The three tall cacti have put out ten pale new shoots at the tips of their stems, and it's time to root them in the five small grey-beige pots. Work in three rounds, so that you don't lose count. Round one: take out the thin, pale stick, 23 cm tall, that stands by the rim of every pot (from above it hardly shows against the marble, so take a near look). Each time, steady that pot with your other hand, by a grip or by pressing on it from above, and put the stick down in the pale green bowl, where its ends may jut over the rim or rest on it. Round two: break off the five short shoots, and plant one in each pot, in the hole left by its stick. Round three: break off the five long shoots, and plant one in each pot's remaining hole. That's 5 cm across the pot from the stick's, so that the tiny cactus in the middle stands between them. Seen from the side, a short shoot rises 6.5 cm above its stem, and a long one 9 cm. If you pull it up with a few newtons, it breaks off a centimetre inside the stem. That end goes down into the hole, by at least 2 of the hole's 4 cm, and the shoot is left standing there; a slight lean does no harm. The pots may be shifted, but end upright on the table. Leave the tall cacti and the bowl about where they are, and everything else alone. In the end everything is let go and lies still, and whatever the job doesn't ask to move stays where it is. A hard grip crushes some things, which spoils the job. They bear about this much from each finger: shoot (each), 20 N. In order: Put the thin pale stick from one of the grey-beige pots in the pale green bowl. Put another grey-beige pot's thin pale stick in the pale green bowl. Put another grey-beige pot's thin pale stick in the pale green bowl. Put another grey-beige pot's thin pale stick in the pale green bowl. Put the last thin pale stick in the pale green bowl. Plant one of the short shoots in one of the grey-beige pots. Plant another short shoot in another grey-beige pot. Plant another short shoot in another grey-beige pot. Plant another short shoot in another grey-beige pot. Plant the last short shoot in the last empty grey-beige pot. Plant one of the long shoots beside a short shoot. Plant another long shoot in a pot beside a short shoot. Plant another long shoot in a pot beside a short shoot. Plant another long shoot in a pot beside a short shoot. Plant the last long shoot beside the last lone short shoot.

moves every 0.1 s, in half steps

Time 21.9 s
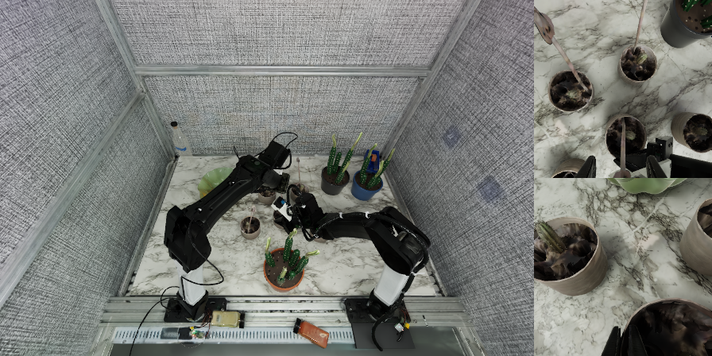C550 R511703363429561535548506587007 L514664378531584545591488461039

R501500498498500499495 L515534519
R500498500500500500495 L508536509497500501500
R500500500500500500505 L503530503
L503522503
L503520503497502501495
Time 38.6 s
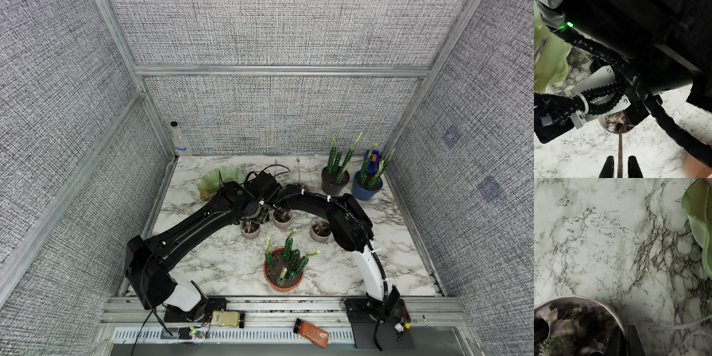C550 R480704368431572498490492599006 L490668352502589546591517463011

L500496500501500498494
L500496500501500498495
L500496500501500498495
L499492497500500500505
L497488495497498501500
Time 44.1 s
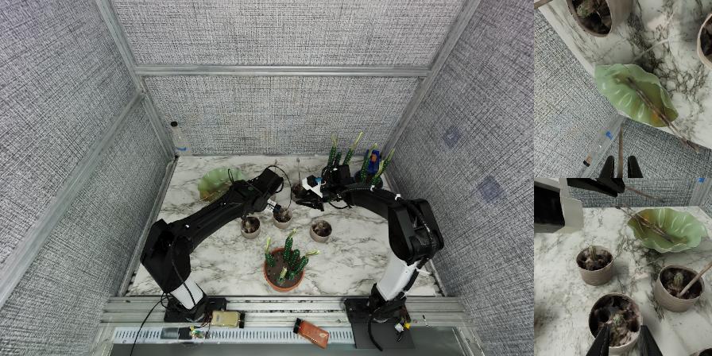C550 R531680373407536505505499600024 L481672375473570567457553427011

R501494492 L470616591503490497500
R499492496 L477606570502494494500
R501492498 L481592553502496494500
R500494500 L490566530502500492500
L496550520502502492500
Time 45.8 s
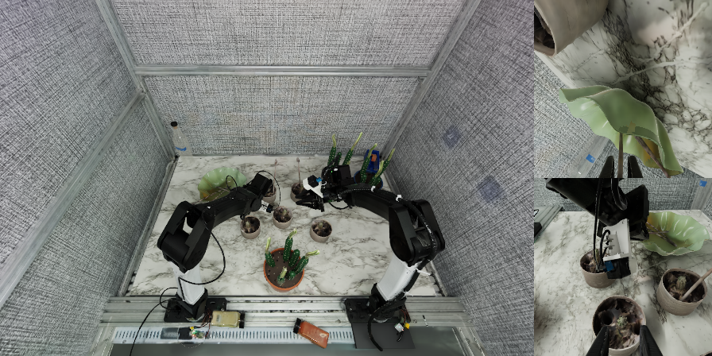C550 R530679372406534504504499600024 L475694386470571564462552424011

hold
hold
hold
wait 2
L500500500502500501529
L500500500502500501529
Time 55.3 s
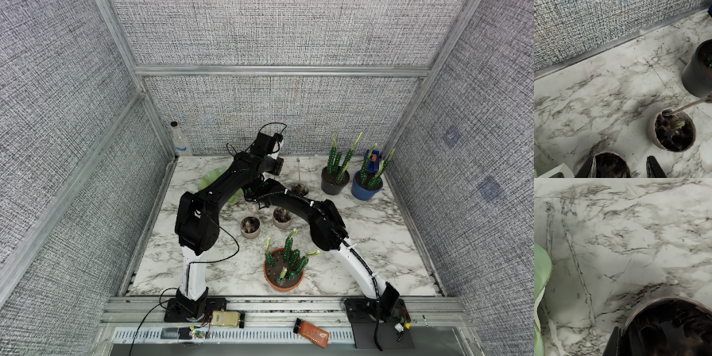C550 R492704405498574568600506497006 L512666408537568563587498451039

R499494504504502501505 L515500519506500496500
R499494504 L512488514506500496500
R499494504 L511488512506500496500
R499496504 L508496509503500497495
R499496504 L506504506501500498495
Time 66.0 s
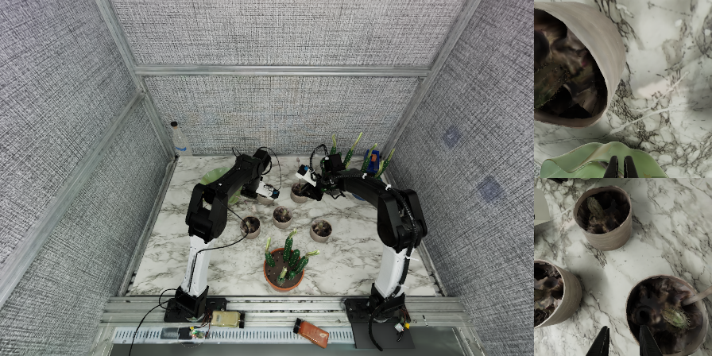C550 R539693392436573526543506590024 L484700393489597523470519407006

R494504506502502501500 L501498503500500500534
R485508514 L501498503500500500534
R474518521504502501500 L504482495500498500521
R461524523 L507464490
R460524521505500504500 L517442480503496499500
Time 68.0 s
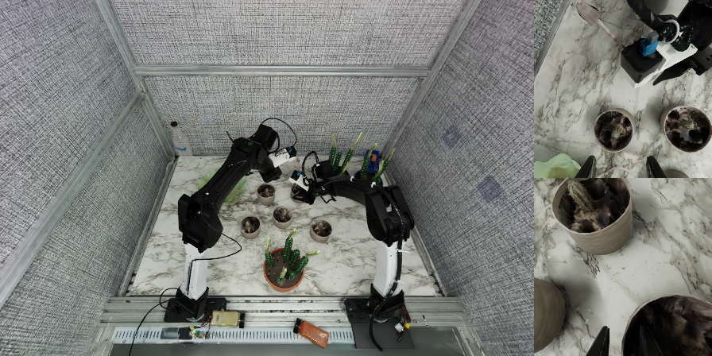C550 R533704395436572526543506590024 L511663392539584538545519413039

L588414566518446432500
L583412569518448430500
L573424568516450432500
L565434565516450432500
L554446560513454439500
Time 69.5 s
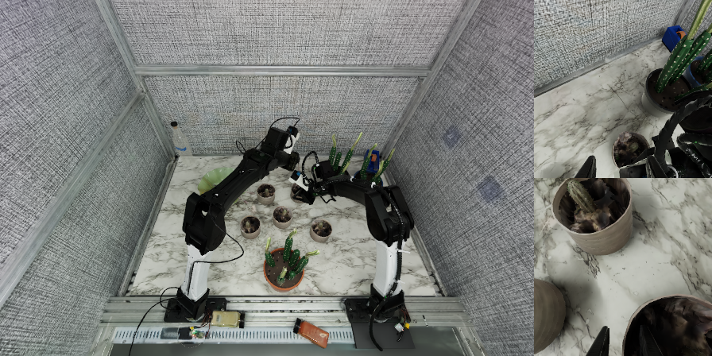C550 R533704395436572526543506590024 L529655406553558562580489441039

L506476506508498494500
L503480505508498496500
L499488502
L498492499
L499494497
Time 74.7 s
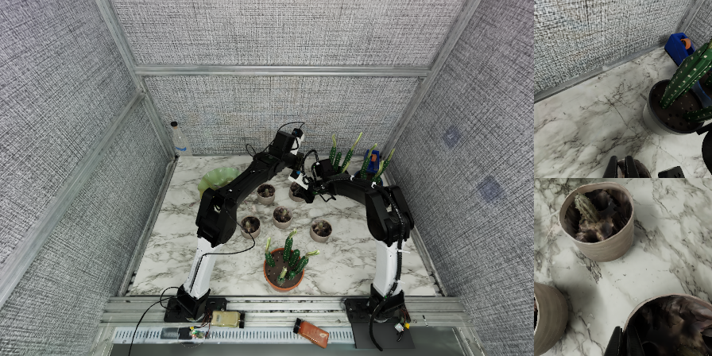C550 R532702396434570526541505591005 L536663414554555563580487442007

R506514494495504496500 L483470494492500506500
R509516490494504494500 L482464496494500504500
R507514490493504496500 L482462496492500506500
R504506493 L480476496491500508500
R502502494 L479482500491500508500
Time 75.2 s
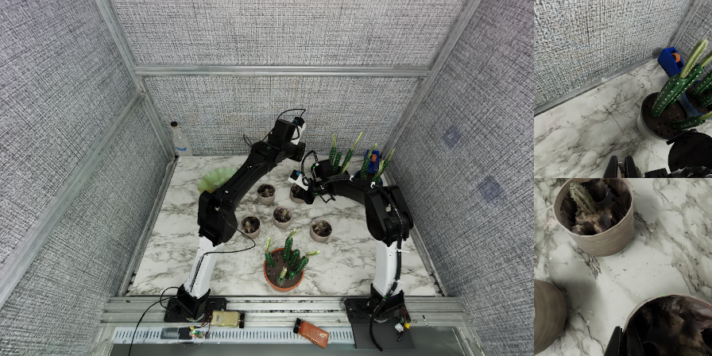C550 R532704395436573525543506590005 L536649413556552565580487441007

L480488502494500506500
L484488505499500504500
L486504504
L489518503494500504500
L489522503494500506500
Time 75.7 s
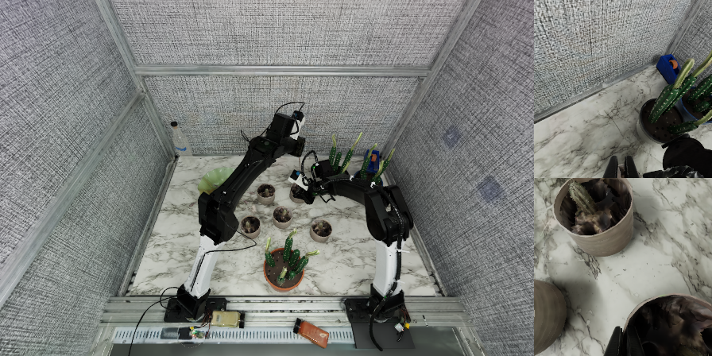C550 R532704395436573525543506590005 L535643414556550566580487441007

L489520503494500506500
L491520503496500505500
L491524503496500505500
L491526503494500504500
L493520502496500505500
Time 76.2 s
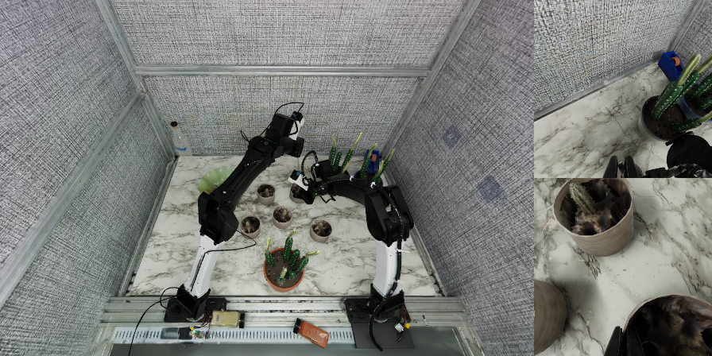C550 R532704395436572526543506590005 L534645414555552565580487442006

L497510501
L500508500
L503506499
L503504499
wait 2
R501494496500500500520 L491476495513506504500
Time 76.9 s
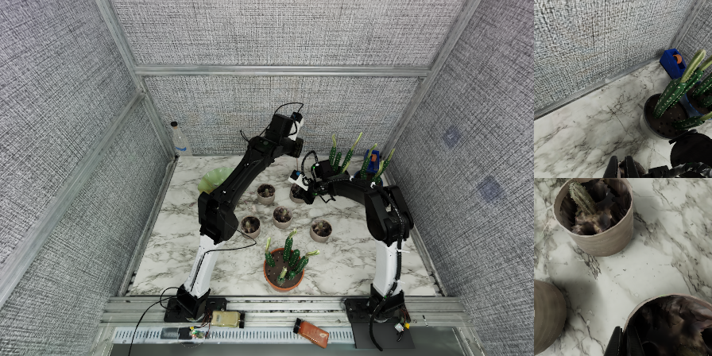C550 R532704395436572525543506590008 L533646414555553564580488441006

R502488494500500500520 L480446489527514509500
R504464495500500500514 L456438480541522522500
R503438499 L433408472554528528500
R507422498504502499500 L409388462565532534500
R508412501504504499500 L404382460570534537500
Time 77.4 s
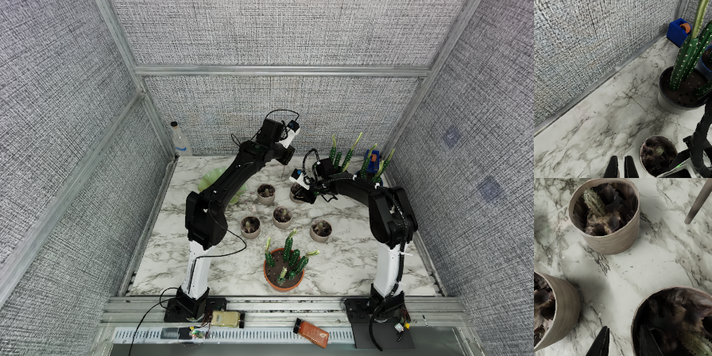C550 R533699392436573524543509590024 L522649410552556564571513431006

R517402512513516500500 L396412450563534546500
R527400521519530500500 L397444441554532553500
R544396519525548500500 L396470431546528559500
R558396510531562502500 L395482422543526562500
R575400503537566510500 L400480419548526560500
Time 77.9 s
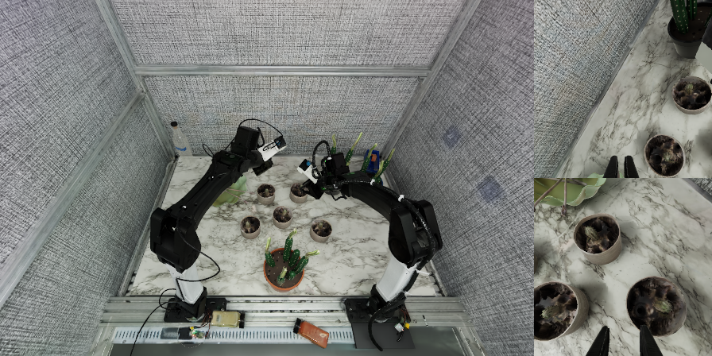C550 R538682390441570540558503581024 L504648399546558567548547426006

R589396506543564516500 L406478419551528556500
R608402505550560522500 L414488428556534548500
R622406508555556526500 L423496439560538542500
R637418506553560525500 L431520448562542535500
R637422504551564523500 L443532456564550531500
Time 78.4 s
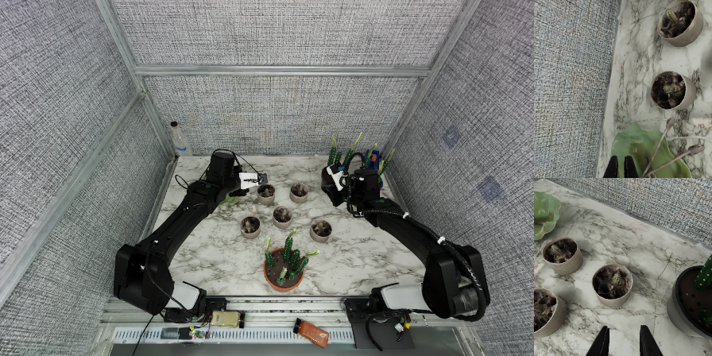C550 R561670382456550575585497553024 L483659382542556571511575434006

R632424501546568519500 L447558462563554527500
R631426498545570517500 L451574469562558522500
R621432497539568515500 L452578474557554518500
R611440494536564514500 L452570478553548517500
R580454501525546508500 L467550491544536512500
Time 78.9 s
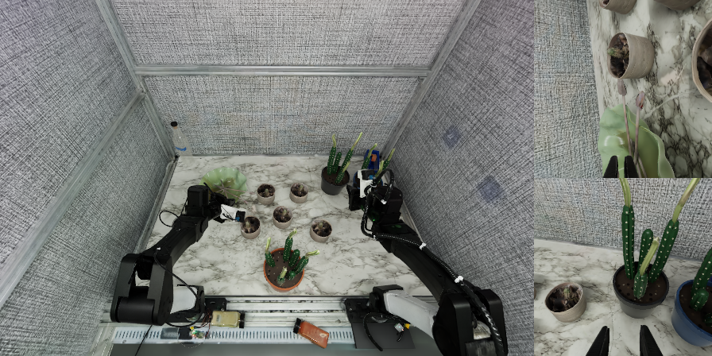C550 R582663377483531594598499518024 L467686374552550569484585450006

R555470505516532503500 L475548500533526509500
R534476511511520499500 L490530511522516503500
R524482512509514499500 L496518518515508499500
R520480511509510499500 L502508513509504497500
R517480512509510497500 L503508505502502494500
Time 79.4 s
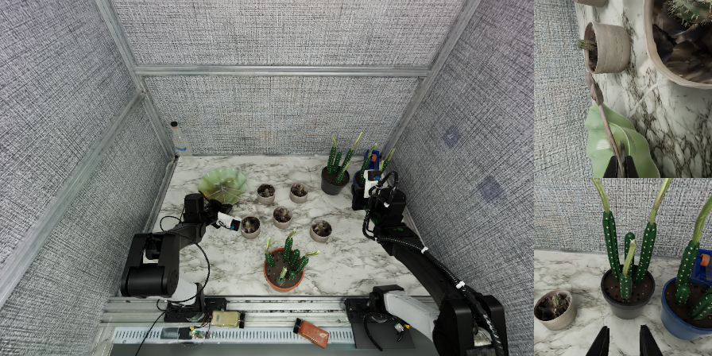C550 R585662377489529595599501512024 L464696375554548569478587456006

R517480512509510497500 L503502499
R515480511509508497500 L503498497
R511484510509506499500 L504494495
R508488507505504497500 L504494495
R504494506 L504494495
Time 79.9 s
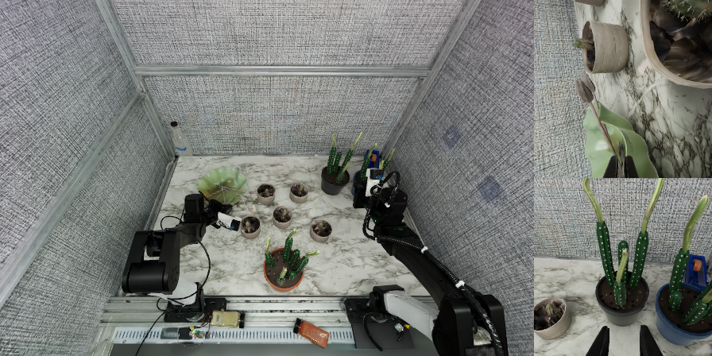C550 R587660378492525596600500508024 L464697376555548569479587456006

R503498503 L504494495
L504494495
L503494497
R497494501 L503494499
R497494501 L500494500
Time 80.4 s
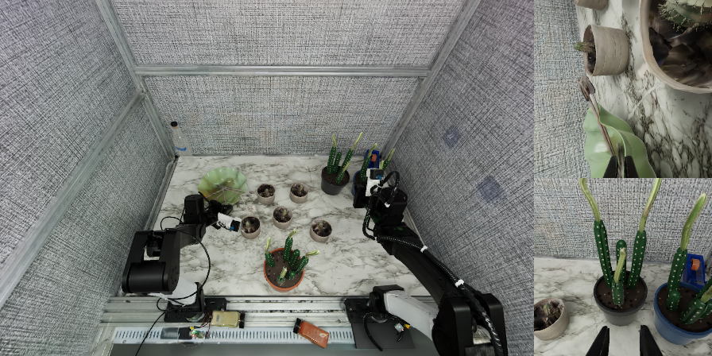C550 R587660378493526596600500507024 L464697375556547568480587456006

R497494501 L500494500
R497496501 L500494500
R497496501 L500496500
hold
hold
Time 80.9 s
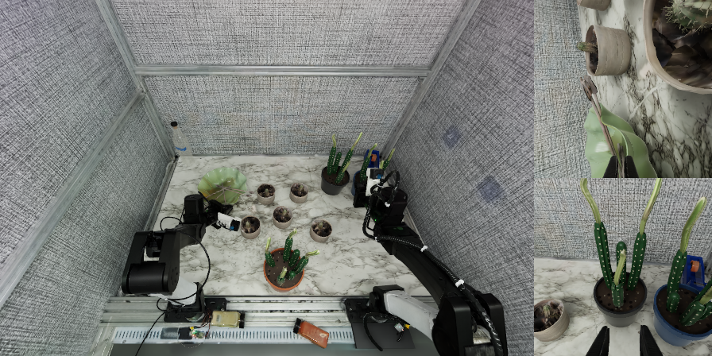C550 R587660378493525597600499508024 L464697375556547568481588456006

hold
hold
hold
hold
L500500500499500502534
L500500500499500502534
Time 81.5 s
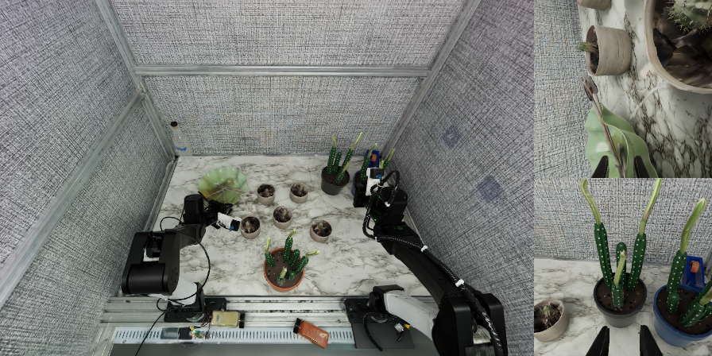C550 R587659379493525597600499508024 L464696375556547568481588456029

L500500500499500502520
hold
hold
hold
L498502487496502501500
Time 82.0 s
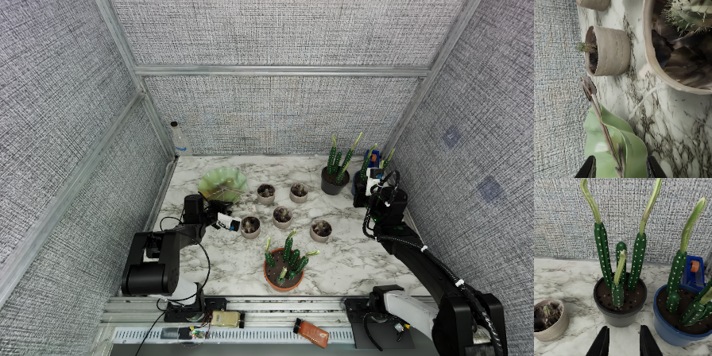C550 R587660378493525597600499508024 L465697375556547568481587455039

L497500472494502500500
L490492453492502499500
L482490438488502498500
L483486442480498496500
L489486450471494493500
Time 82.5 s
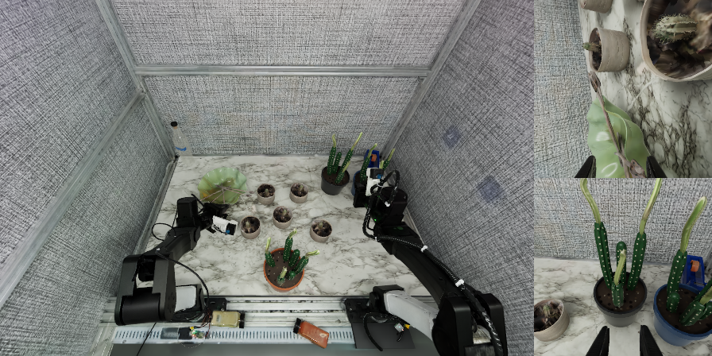C550 R587660378493525596600499508024 L461692368554549568481586453039

L518494476454490487500
L539492504440486483500
L564490529431484478500
L579498534421486477500
L586504532415486477500
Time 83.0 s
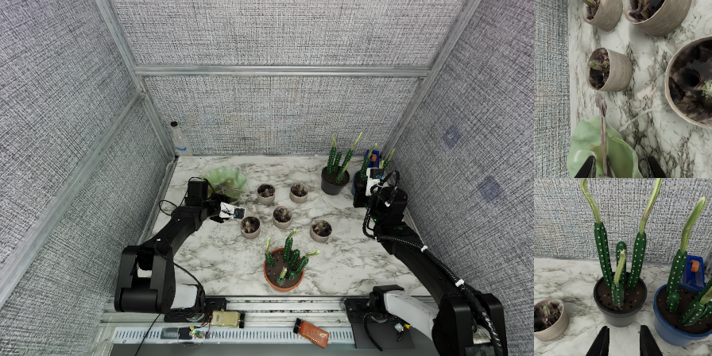C550 R587660378493525596600499508024 L472686373558562552491569428039

L587502530413486476500
L588498528414486479489
L587498524413486478489
L589498523413486478493
L590496521413488478500
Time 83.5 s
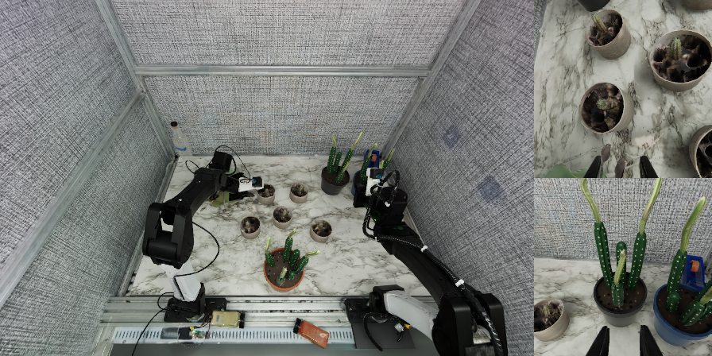C550 R587660378493525596600499508024 L489682385564572526502532405029

L584496525421490479500
L579496530428492481500
L559498525452496485500
L543498522474500489500
L525504502483502493500
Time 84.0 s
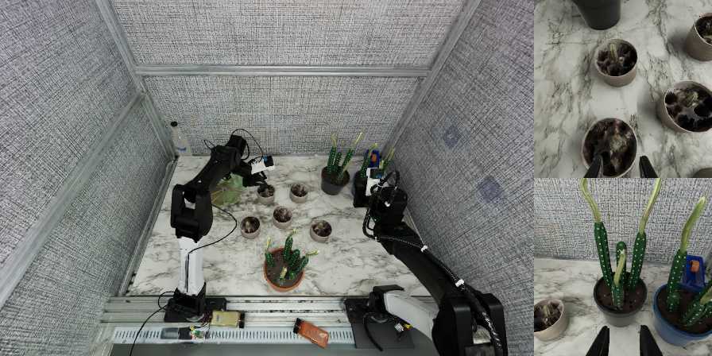C550 R587660378493525596600499508024 L501679395569571511507508401028

L516504497487502494500
L513510494489502494500
L513516494489502496500
L512514495491502495500
L511514497491502495500
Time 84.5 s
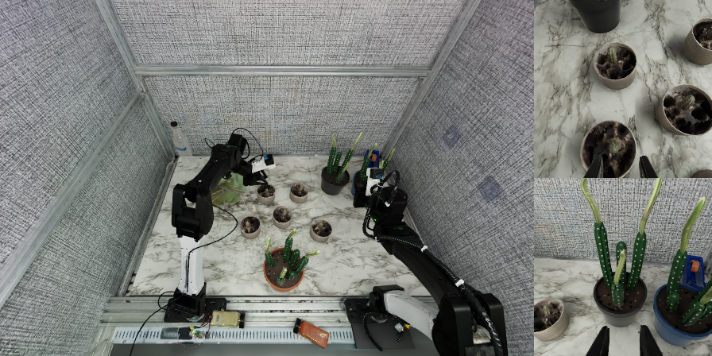C550 R587660378493525596600499508024 L501678395570571510507506400028

L511514497493502496500
L509508499494502498500
L505502497
L503496499
hold
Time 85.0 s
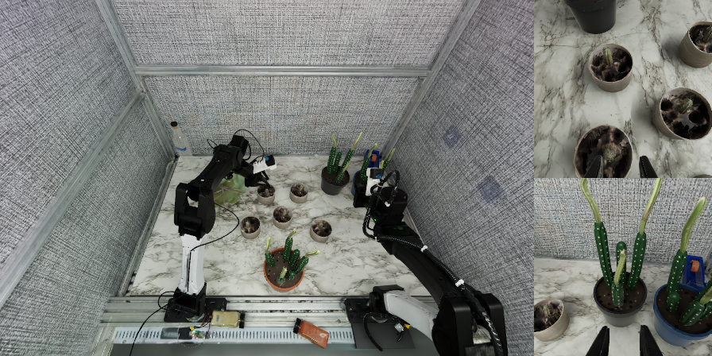C550 R587660378493525596600499508024 L503680394571570506506502400028

hold
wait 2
R499520504479498500500
R497538510457494497500
R496536518439498495500
R496532518430500494500
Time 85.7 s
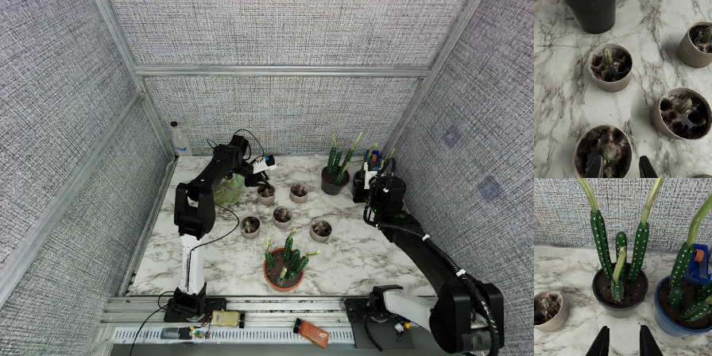C550 R587660382493538592600499508024 L503680394571570506506502400028

R496522520430502494500
R496518518433502493500
R498504520453502495500
R495492522473500498500
R494502504485500500500
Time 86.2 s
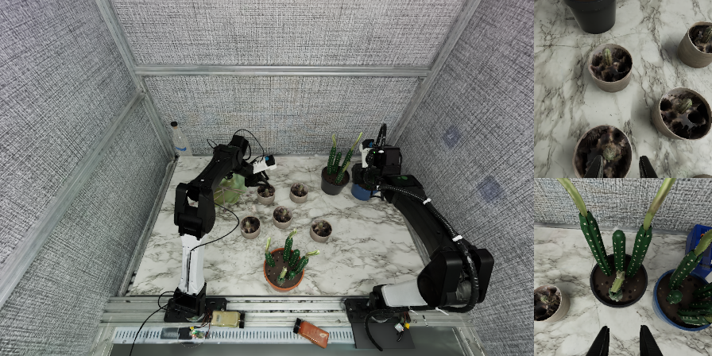C550 R587655392495562579600499507024 L503680394571570506506502400028

R494506498490498499500
R496512492492498499500
R496510494
R496506499
R496504499
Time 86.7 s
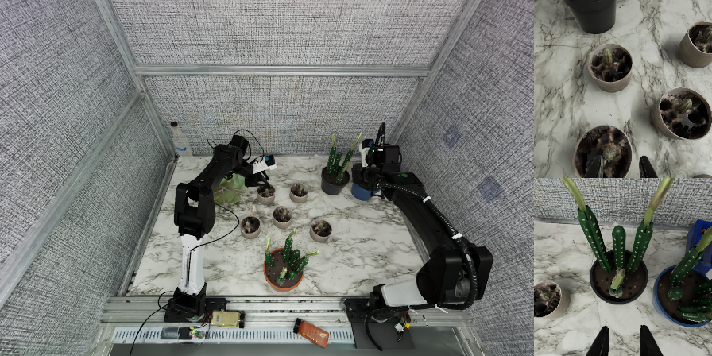C550 R587656391495564576600499507024 L503680394571570506506502400028

R496502501
R496502499
hold
hold
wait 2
R497516491486498504500
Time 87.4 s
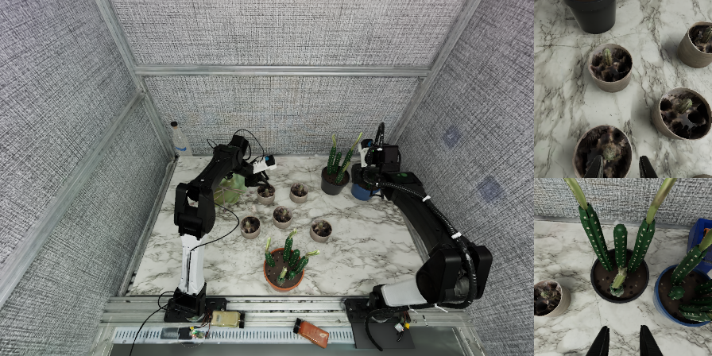C550 R586656391495565576600499507024 L503680394571570506506502400028

R494532481471496505500
R490538486452496512500
R487544489438494518500
R490538505437496520500
R494536513439498520500
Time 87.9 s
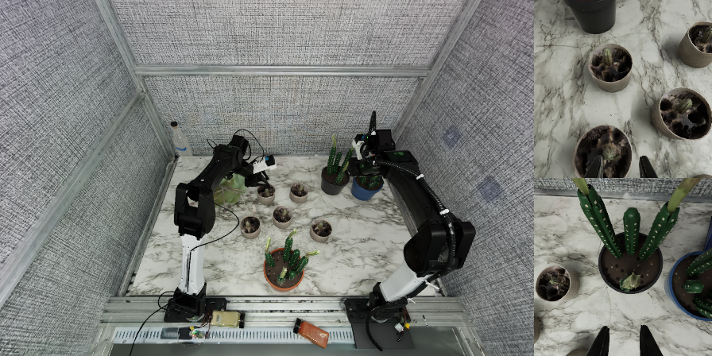C550 R584659396488581557599507510024 L503680394571570506506502400028

R499530523455500517500
R500524532468500513500
R500524527482500509500
R501520530492502506500
R500518519494502504500
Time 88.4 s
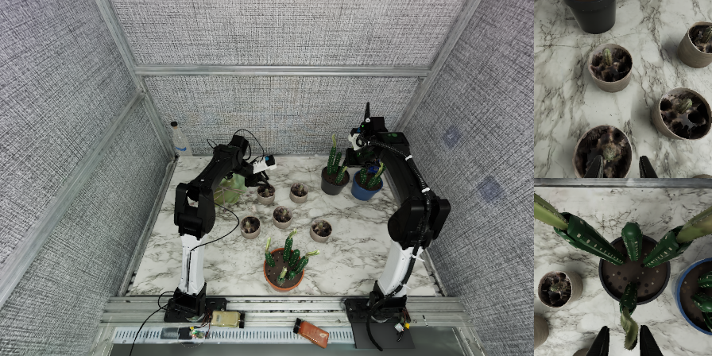C550 R583662405485587547599512510024 L503680394571570506506502400028

R501514515494502504500
R502510507494502504500
R502510501494502504500
R503510497494502504500
R504510495494502504500
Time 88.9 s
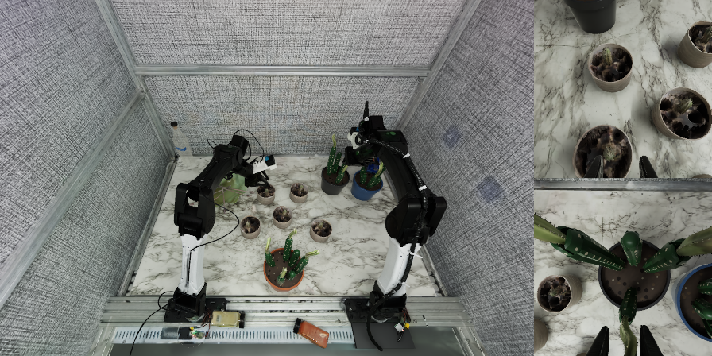C550 R583662407485587546599512510024 L503680394571570506507502400028

R503510497496502505500
R503510497496502505500
R503510497
R503510497
R501510496
R499510497
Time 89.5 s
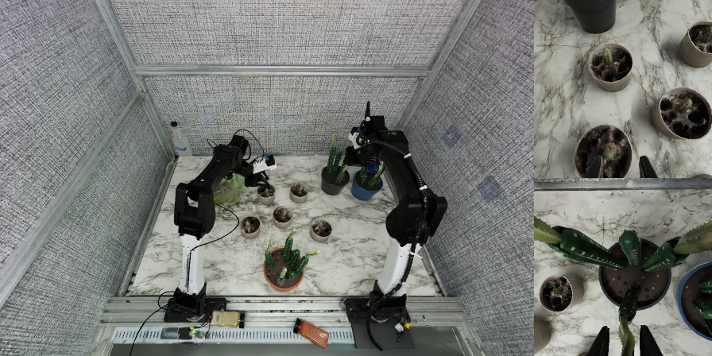C550 R583662407483587546599514509024 L503680394571570506507502400028

R499510497
R501506498
R500504500
hold
hold
hold
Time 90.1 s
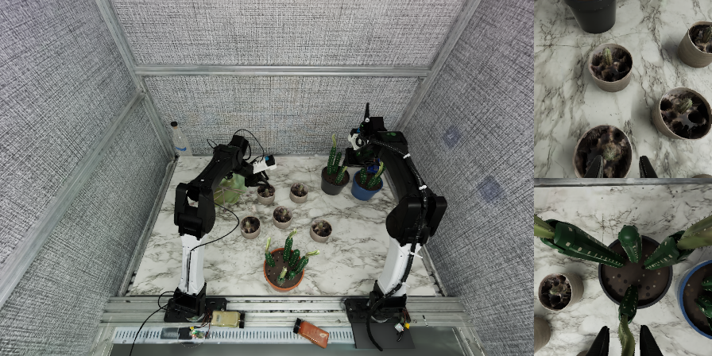C550 R583664406483588545599515509024 L503680394571570506507502400028

R499498502501500498485
R499498502501500498485
R499498502501500498491
hold
R502496501
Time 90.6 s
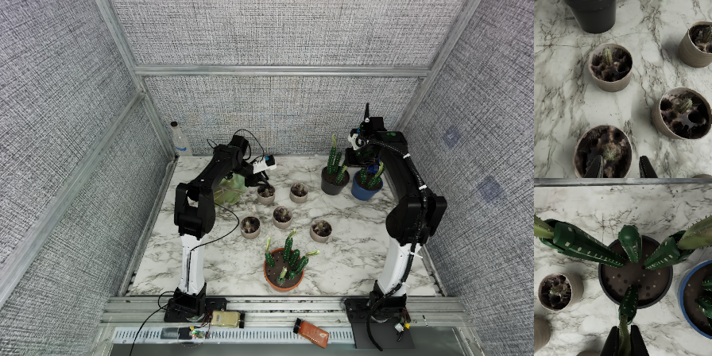C550 R583664407483588545599515509009 L503680394571570506507502400028

R502496501
R502496501
R502496501
R504496501
R502498501
R502496501
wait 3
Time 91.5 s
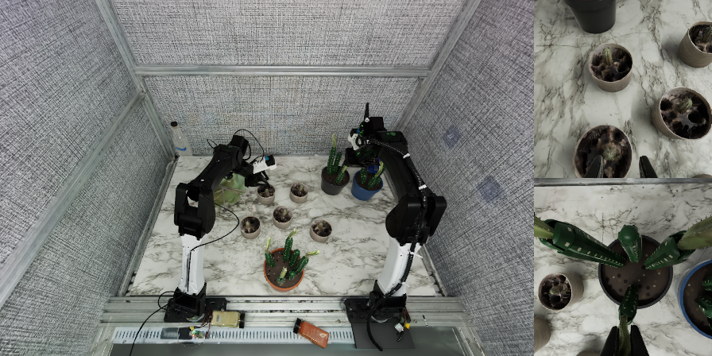C550 R583664407483588544599515508009 L503680394571570506507502400028

R502498501502500501520
R502496501502500501520
R498498499502500501512
R496498501
R497498501
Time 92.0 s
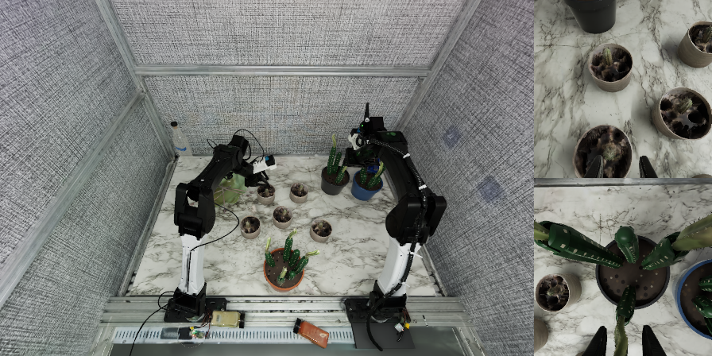C550 R584664407484588545599513508028 L503680394571570506507502400028

hold
R499498497499498502480
R497498497499498502480
R497500497499498502490
R497498497
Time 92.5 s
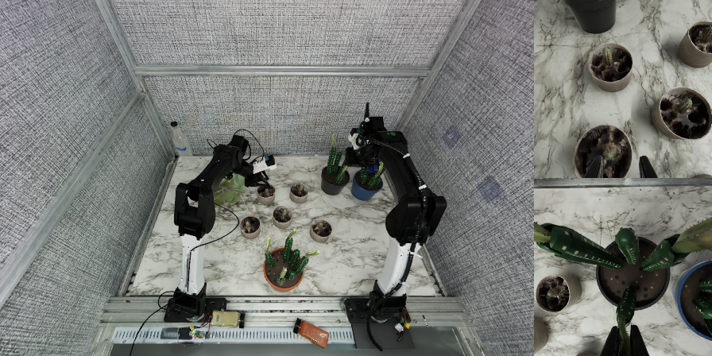C550 R584664407484588545599514508009 L503680394571570506507502400028

R497500497
R497500497
R497500497
R497500497
R497500497
R497500497
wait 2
R500498494498500499500
R501498490496500501500
R500488485494500500500
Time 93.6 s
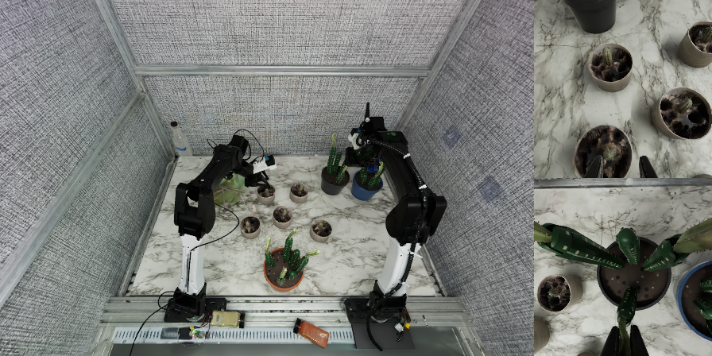C550 R584664407483588545599515508009 L503680394571570506507502400028

R501480484492500499500
R501468484494500500500
R502468488494502498500
R505478491494502498500
R504486493495502496500
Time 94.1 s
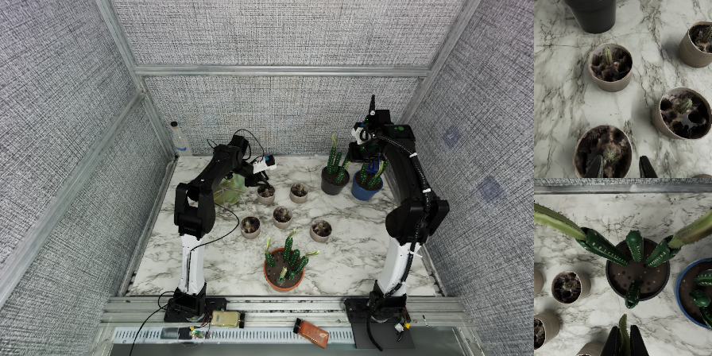C550 R583654404482587546598516509009 L503680394571570506507502400028

R509492486495502496500
R507494479
R509492480
R509488480
R507486483
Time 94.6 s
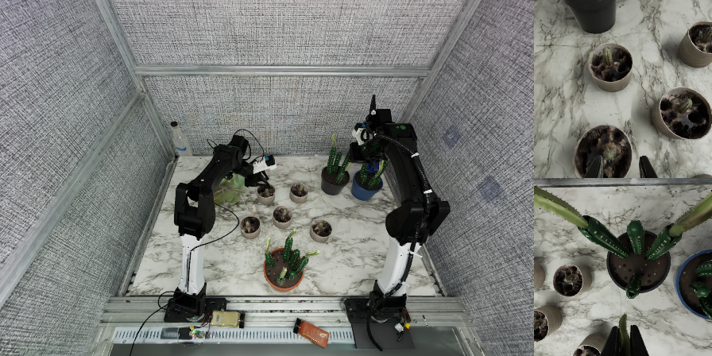C550 R583654402482588543598516509009 L503680394571570506507502400028

R508486488
R507488492
R506492494
R506494496
R506494496
R506492496
R505494497
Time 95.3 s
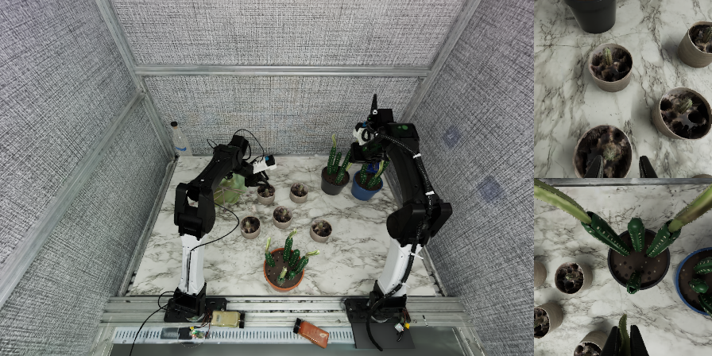C550 R583652400482588544598516509009 L503680394571570506507502400028

R506496500
R506500502
R504502501
hold
hold
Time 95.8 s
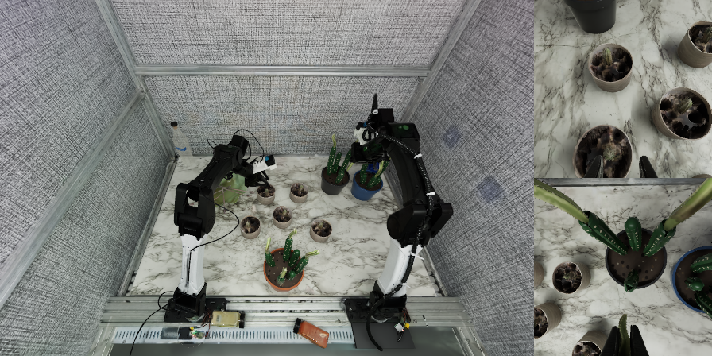C550 R584652400483588544599514508009 L503680394571570506507502400028

hold
hold
R483508501501488498500
R467516498499478496500
R441518502501468492500
R415516508505462491500
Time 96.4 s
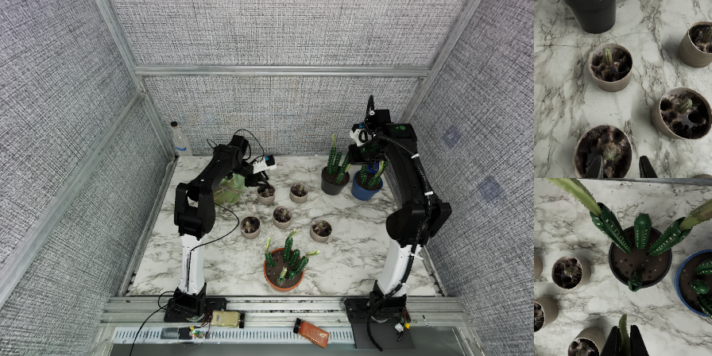C550 R580653399482589542598511517009 L503680394571570506507502400028

R393528526511476493500
R385544545512494495500
R383576557509512497500
R382590565509524499500
R388610573506522496500
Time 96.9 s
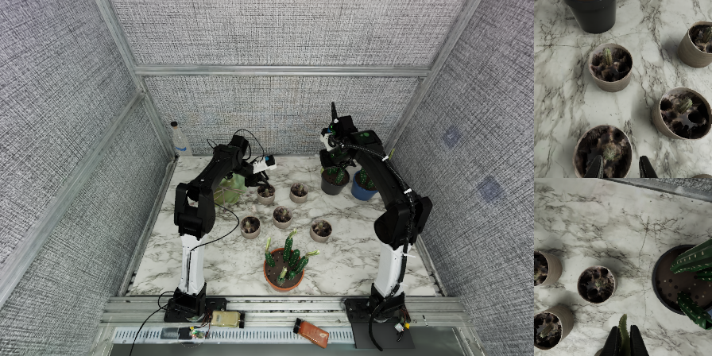C550 R555661403482587546596506526009 L503680394571570506507502400028

R395622577501516492500
R417626570497510491500
R435620563496506492500
R463572543503506499500
R480530529511506506500
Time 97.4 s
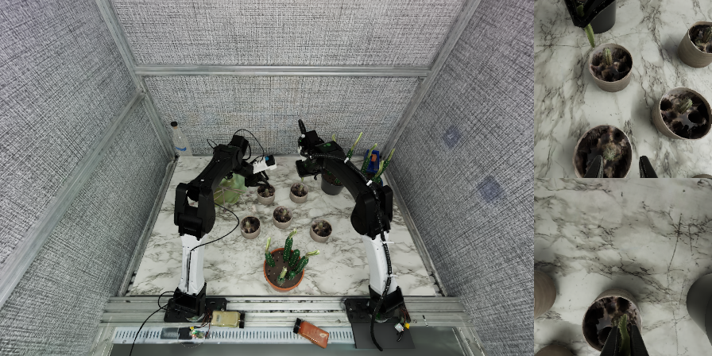C550 R541683411488590541597501525009 L503680394571570506507502400028

R491514514507504504500
R498518499501504503500
hold
hold
R495492503503504503500
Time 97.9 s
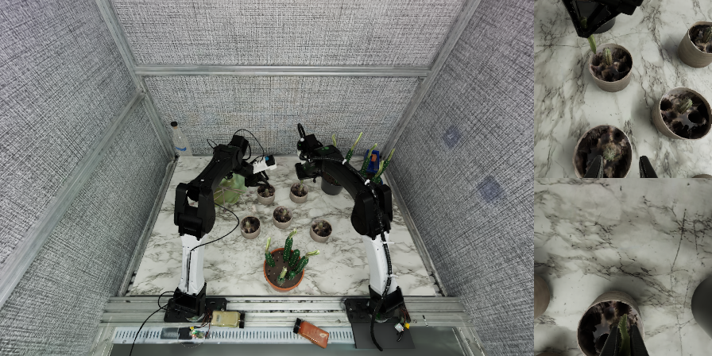C550 R541687411489590541597501524009 L503680394571570506507502400028

R494488504505504504500
R497490503
R497490501
R498494499
hold
